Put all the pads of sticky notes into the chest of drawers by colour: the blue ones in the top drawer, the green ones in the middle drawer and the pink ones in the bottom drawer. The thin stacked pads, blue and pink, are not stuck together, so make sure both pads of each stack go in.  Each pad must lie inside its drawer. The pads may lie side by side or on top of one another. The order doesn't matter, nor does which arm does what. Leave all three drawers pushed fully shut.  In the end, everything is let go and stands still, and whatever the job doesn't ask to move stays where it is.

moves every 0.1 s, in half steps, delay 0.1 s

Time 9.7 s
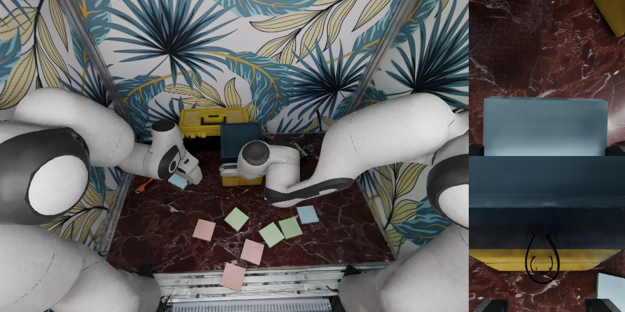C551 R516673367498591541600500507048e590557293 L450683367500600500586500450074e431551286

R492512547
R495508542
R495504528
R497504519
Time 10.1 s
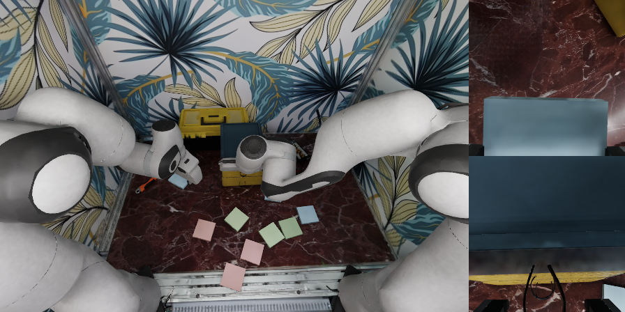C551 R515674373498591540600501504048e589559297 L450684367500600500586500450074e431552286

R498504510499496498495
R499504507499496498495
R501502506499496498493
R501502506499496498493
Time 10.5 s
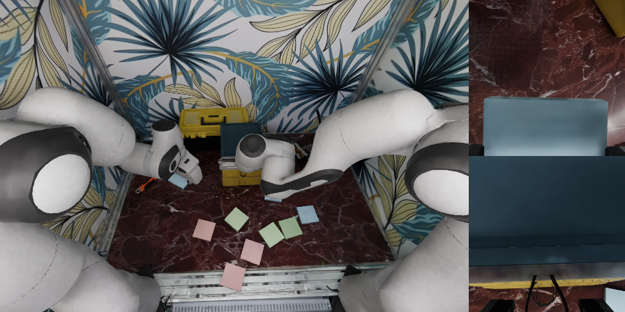C551 R514674374498591540600501504040e588559298 L450684367500600500586500450074e431552286

R500502504499496498493
R499502503500498500493
R498502501500498500493
R499500498500500500493
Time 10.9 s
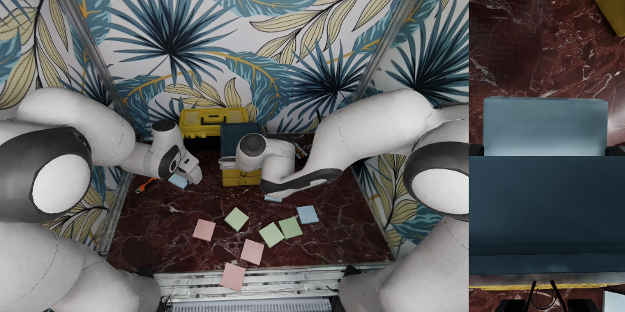C551 R515674375498591541600500506026e588559298 L450684367500600500586500450074e431552286

R499500498500500500495
R499500498500500500495
R499502498500500500506
hold
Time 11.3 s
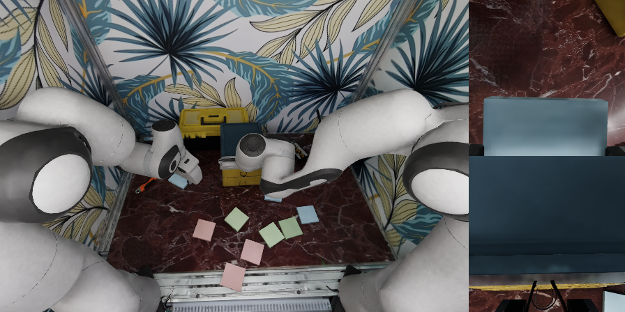C551 R515674375498591541600499506025e588559298 L450684367500600500586500450074e431552286

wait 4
R501500493
R504500489
R505500478
R508500464
R511500445
R511500427
R514500413
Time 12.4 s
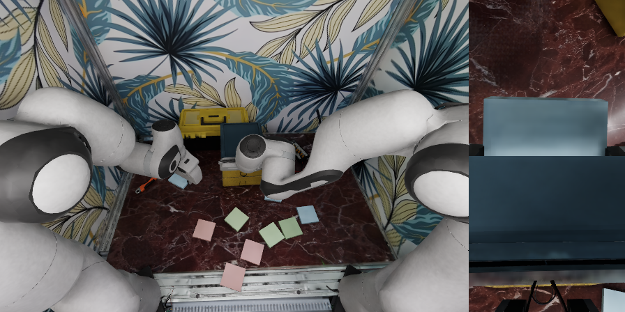C551 R515674373498591541600499506025e588559297 L450684367500600500586500450074e431552286

R514500404
R513500402
R513500402
R514500404
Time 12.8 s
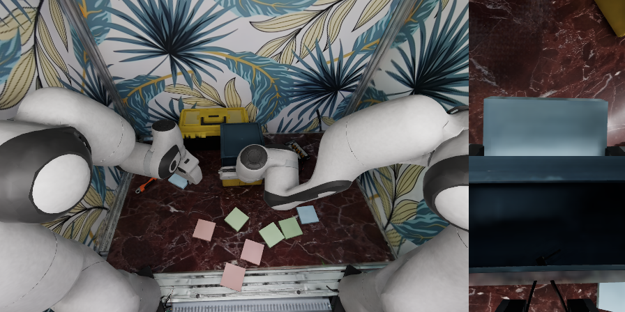C551 R515674363499592540600499505025e590556292 L450684367500600500586500450074e431552286

R512500405
R511500412
R507500418
R505500432
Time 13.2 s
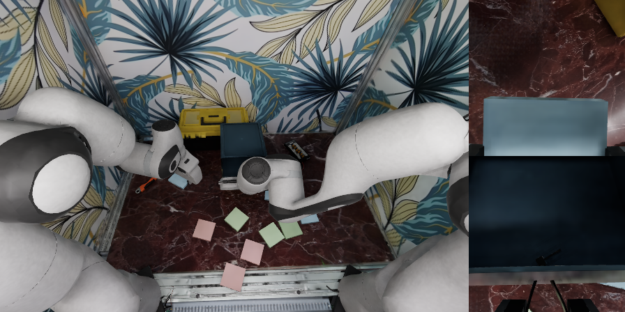C551 R516674352499592540600499506025e591554286 L450684367500600500586500450074e431552286

R502500446
R501500462
R501500473
R502500479
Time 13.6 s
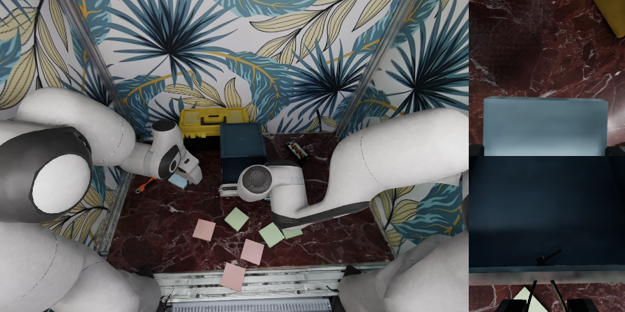C551 R516674346498592540600499506025e592553283 L450684367500600500586500450074e431552286

R503500481
R503500481
R503500483
R503500488
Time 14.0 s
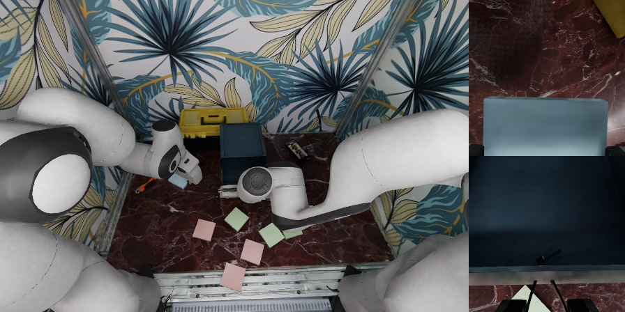C551 R516674345498592540600499506025e593553283 L450684367500600500586500450074e431552286

R502500495
hold
R502500505
R502500505
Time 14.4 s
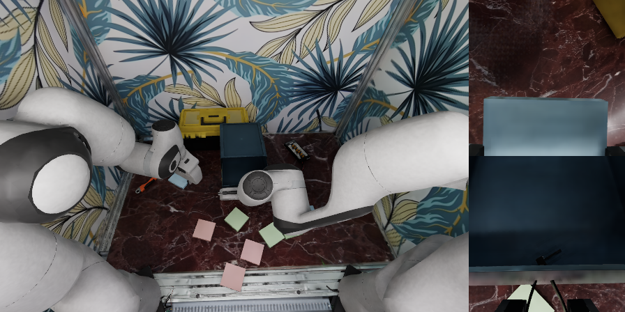C551 R516674343498591541600499506025e593553282 L450683367500600500586500450074e431552286

R502500505
R502500505
R502500505
R502500505
R502500505
R502500504
R502500504
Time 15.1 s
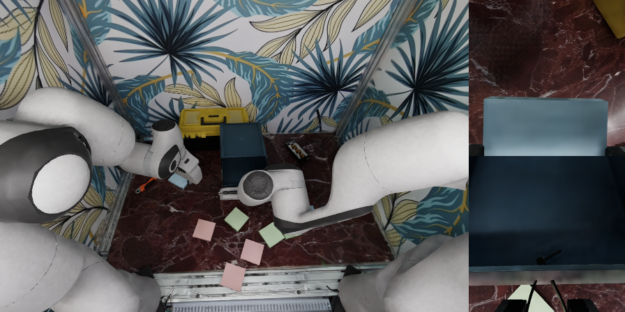C551 R516674343498591541600499506025e593553282 L450683367500600500586500450074e431551286

R502498504498500501523 L512496497
R502498504498500501523 L523490497
R500490496498500501514 L546468495502498499500
R499480483 L567448492
R503456462 L580406488505488498500
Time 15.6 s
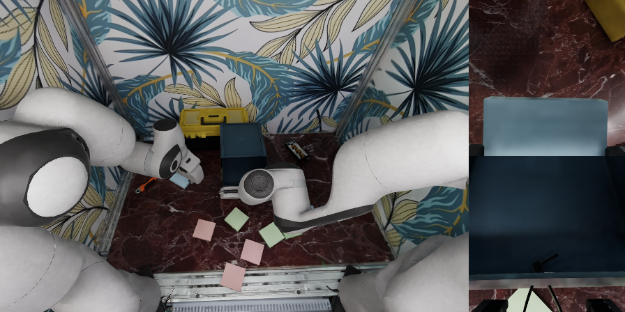C551 R517674344498591541600500505049e593553282 L452683367500600501586500449074e431551286

R507434442498496501500 L583372485507480497500
R523430437495488498500 L586362486507470497500
R540436438492480497500 L587364483505462498500
R568460452484468494519 L586394486502462499500
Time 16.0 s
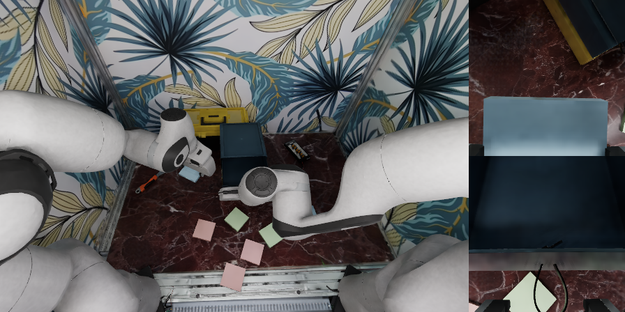C551 R516669339495593537600501509047e597551276 L465666366503600505590499457074e426549274

R589482463479460492519 L587422488499464503500
R601506477474450492509 L588448491495466504500
R604520482471444493500 L592464496494468505500
R606534488470436491500 L604474498492468506500
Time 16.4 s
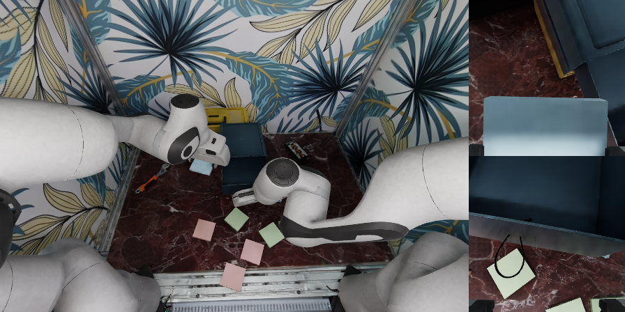C551 R528667336494596526596498528066e606550268 L477653363504600508596498473074e424549267

R608542491471430489500 L616480501490466507500
R612552496472422486512 L635492503489464505500
R616558499473414484512 L652500507486460504500
R622568503475404483507 L648520509486464504500
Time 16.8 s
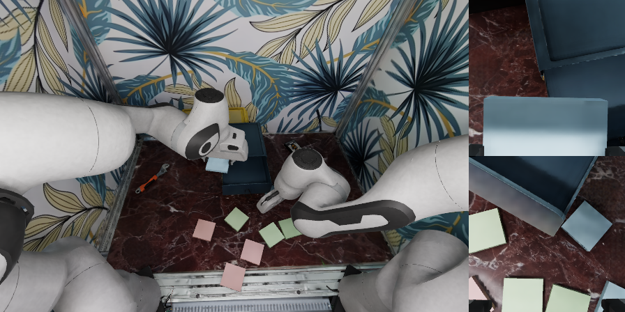C551 R546674338495599511580497560073e612550270 L492649362502600507599499487074e428549270

R626576508478398481500 L636536512486468502500
R625588510485396485500 L606560516486474504500
R623596515490394487500 L576578519488480503500
R608594516495404494500 L550582519490486502500
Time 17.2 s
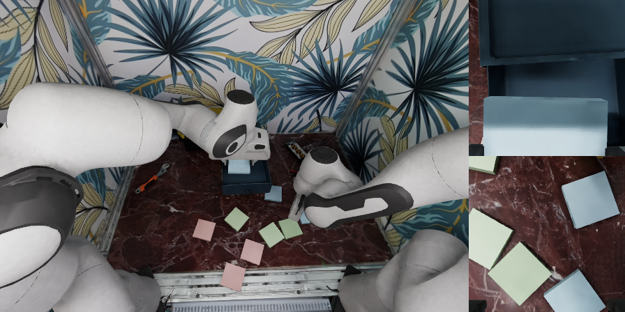C551 R564683340500600501547499588077e613550275 L508651361501600504600499499074e436550277

R594590515499416498500 L536580521494488501500
R570580510500436500500 L530574517496492500500
R552572508500452500500 L525568517497492499500
R533570505499466498500 L523566518497494499500
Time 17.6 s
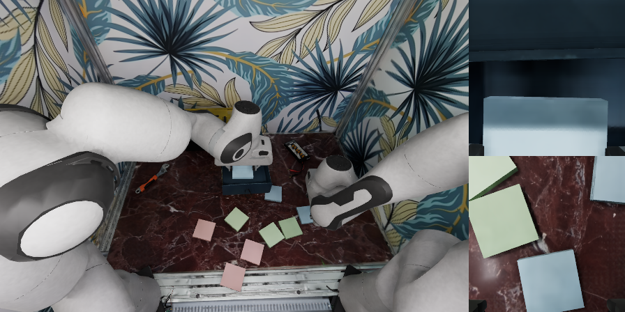C551 R581697342500600500503500600077e605552285 L511663363499600501600501503074e443553285

R519570504499472498500 L521566517497494499500
R509568505499480498500 L518560516497494499500
R503568507499486498500 L516554517497494499500
R497558508497492499500 L515538515497494499500
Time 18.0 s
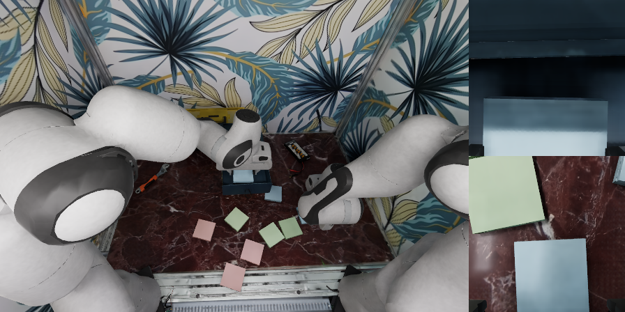C551 R585705342499600501490499600077e595556294 L512671364499600501600501503074e446555289

R494550507497494499500 L515524513499494498500
R490534507 L516514512499494498514
R487522506 L516508512499494498505
R487512506 L516508511497494499500
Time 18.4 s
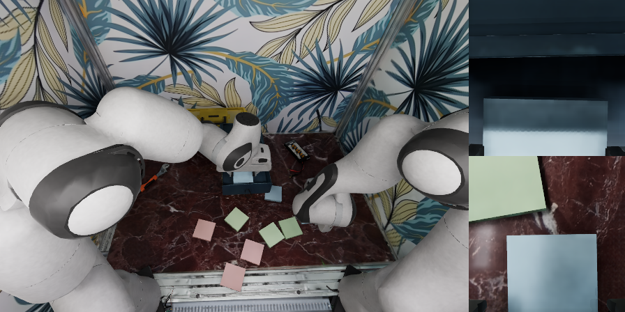C551 R586711342500600500488500599077e592560302 L512674364499600501600501503076e448556291

R486508504 L513506510497494499500
R488506503 L512504508
R490506502 L509498505
R492506501e484506503 L507498501
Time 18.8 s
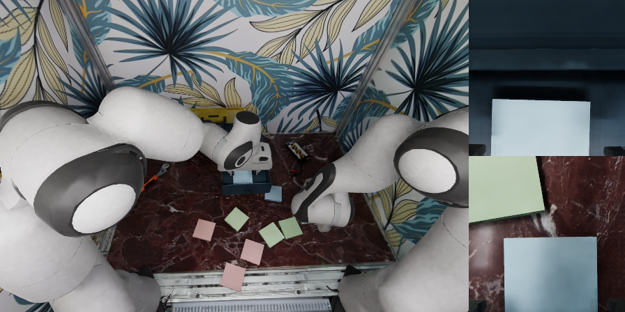C551 R586712342500600500488500599077e592560303 L513673366500600501600500505077e448556292

R495504502e486504502 L506498499
R495504502 L504500498
R496502500 L503502497
L503502497
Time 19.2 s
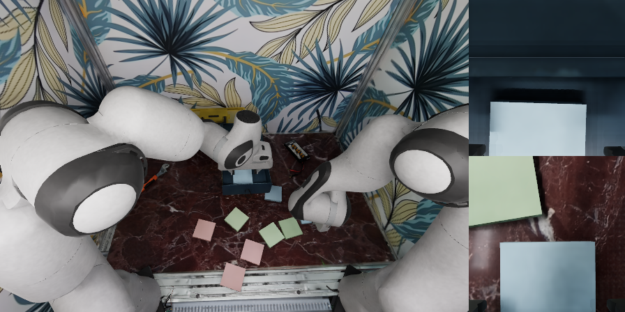C551 R585712343500600500487500599077e591561304 L514673366501600501600499505077e448556292

L503502497
L503502497
L503502497
L504502498
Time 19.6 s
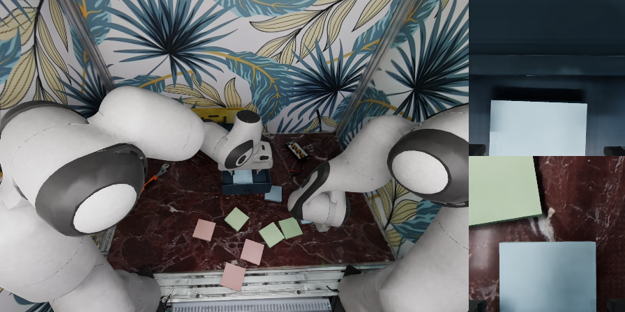C551 R585713343500600500487500599077e590561304 L514673366500600500600500506077e448557292

hold
hold
hold
hold
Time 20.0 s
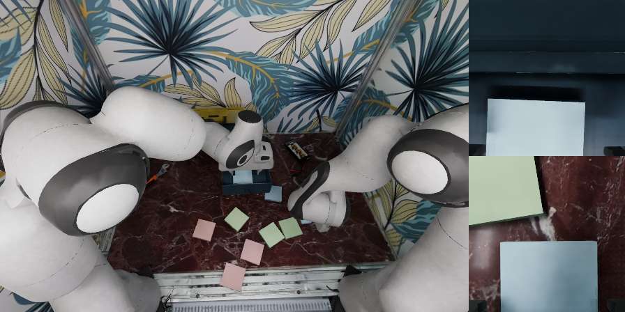C551 R585713343500600500487500599077e590561304 L514673366500600500600500506077e449557292

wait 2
R494502501 L499488498
R488506503 L500476496
R490512502 L500446491
R490516502 L498420486
R493518499 L494396481502504499489
R498520501 L488384477502506499489
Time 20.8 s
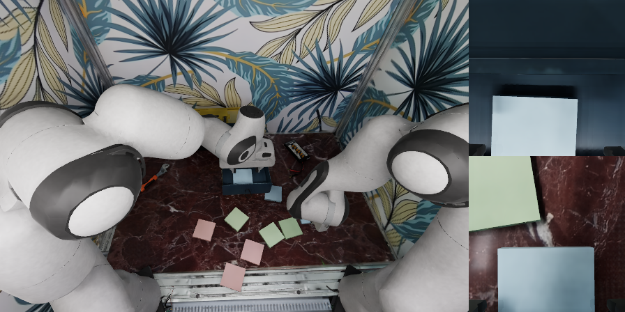C551 R583713343500600500487500599077e590562304 L515668366499600499600501506073e447556290

R503518501 L468396477504520498500
R503516503 L450412481504532498507
R503514503 L419442486504556498500
R502512504 L392468489504572498500
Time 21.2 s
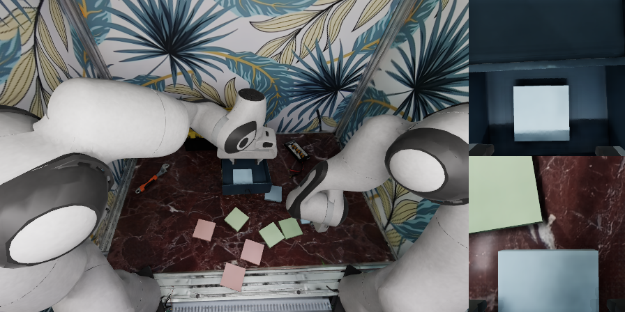C551 R583714343499600499487501599077e590562305 L513653364500600500600500497066e441552283

R502512504 L366492489504586498512
R502510504 L351506490504596498512
R501510502 L345524490504600498507
R501508502 L345538492507602497500
